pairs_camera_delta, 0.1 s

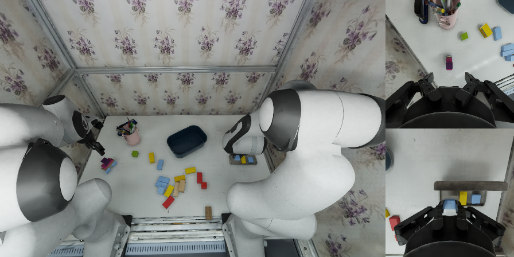R 262 160 951, -1 64 77, 100 1 1, 28. L -487 109 818, -1 64 77, 89 36 -29, 85. Camera 895, 1 -64 -77

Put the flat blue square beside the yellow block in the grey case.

R: position x=+1 y=+10 z=+20 rotation rx=+0.2 ry=+0.0 rz=+0.1 grip=-28 | L: rotation rx=+0.0 ry=+0.0 rz=+0.0 grip=+1
